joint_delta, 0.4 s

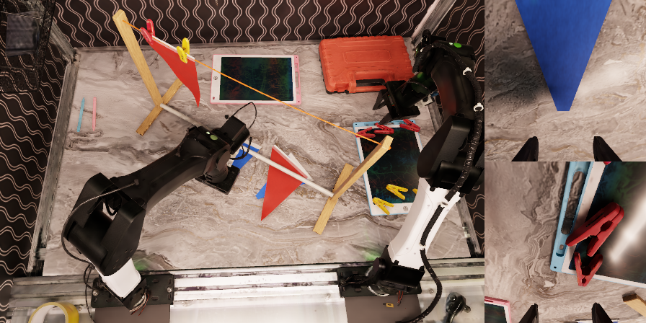R joints -15 130 117 -79 -17 62, 428 -365 81, 2 30 -95, -98 -21 -8, 42. L joints -40 106 73 -56 0 -12, 259 86 49, 2 -1 -100, -48 -88 0, 46. Camera -7 29 866, 37 -1 -93, -4 -100 -1

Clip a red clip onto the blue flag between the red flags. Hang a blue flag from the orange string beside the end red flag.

R493514484475493508501 L500499497503501501499
